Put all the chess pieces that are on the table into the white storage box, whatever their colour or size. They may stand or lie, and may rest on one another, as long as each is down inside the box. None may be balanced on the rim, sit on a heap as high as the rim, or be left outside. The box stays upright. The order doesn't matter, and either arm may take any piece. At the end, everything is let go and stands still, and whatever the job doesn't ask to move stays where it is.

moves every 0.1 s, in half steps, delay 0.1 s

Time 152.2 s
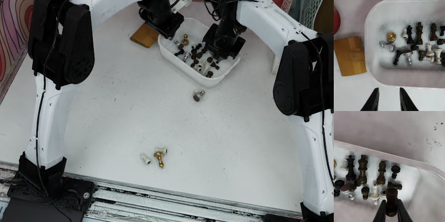C561 R541669393494598518584515448016 L502653399516596524577503436031

R505538505498506500490 L457488473491488497500
R506510497495498497516 L457488473491488497510
R505482491495490495516 L457488473492488499510
R498456476495484495514 L459490473492488499506
R491442463493480493500 L463492474492490499500
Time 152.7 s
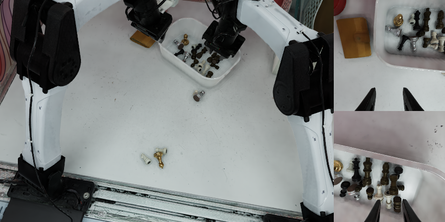C561 R541665393493598519585516449030 L494650394514597520581501442041

R492448453490482492500 L468496477494492499500
R481440440492478491500 L466496478494490499500
R473440430495476493500 L461498474492490499500
R469446418497474492500 L456496471492488499500
R468458412496472491500 L454496472492488499500
